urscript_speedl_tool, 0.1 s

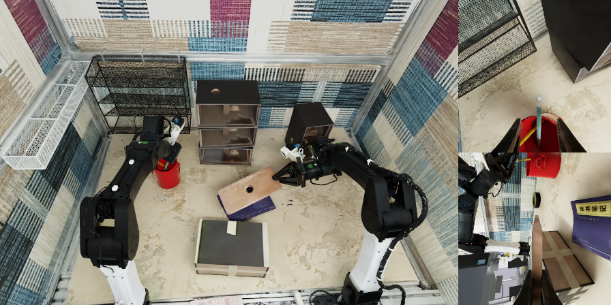R 180 714 489, -96 27 -11, 26 96 11, 9. L -182 712 616, 13 71 70, 88 24 -41, 36. Camera 888, 2 77 64, 100 -3 0

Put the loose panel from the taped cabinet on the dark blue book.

speedl(in_tool([0.103, 0.081, -0.013, 0.00, -0.05, -0.02]), a=5) # right
rq_move(255) # right
speedl(in_tool([0.004, -0.002, -0.001, 0.00, 0.00, 0.00]), a=5) # left
rq_move(157) # left
